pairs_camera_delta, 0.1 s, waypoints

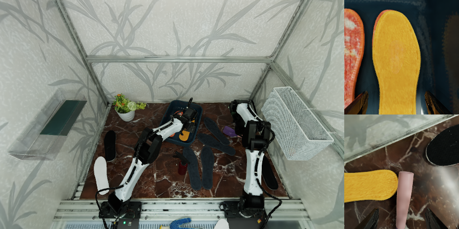R 474 124 980, 51 71 48, -41 70 -59, 62. L 101 83 1033, 18 16 97, 94 26 -22, 74. Camera 889, 0 -64 -77

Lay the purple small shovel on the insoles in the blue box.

R: position x=-3 y=+12 z=+17 rotation rx=+0.4 ry=-0.5 rz=-0.2 grip=-7 | L: position x=-5 y=-4 z=-2 rotation rx=+0.1 ry=-0.1 rz=+0.1 grip=+1
